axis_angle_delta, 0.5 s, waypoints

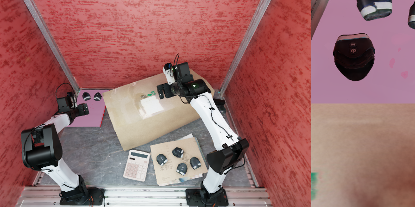R 426 -109 337, 68 31 -66, 41 -91 0, 90. L 465 437 108, 73 19 -66, 26 -97 1, 90. Camera -122 -45 878, 64 -1 -77, 0 -100 1

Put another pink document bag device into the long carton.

right position: 0.0 0.0 0.0; gripper: 9.1
left position: 0.2 1.0 0.6; rotation: 0.46 -0.60 0.65 2.6; gripper: 9.1
